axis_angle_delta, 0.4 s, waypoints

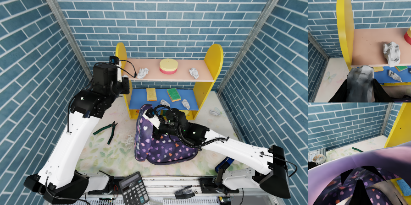R 228 98 275, 34 85 -40, 93 -38 -3, 0. L 380 205 436, 92 -5 -40, -5 -100 0, 45. Camera -57 61 798, 64 -1 -77, -1 -100 1

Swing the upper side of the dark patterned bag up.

right position: 1.0 2.2 2.7; rotation: 0.77 -0.56 -0.31 7.3
left position: 0.0 0.0 0.0; rotation: -0.23 -0.89 0.40 0.1; gripper: 4.0
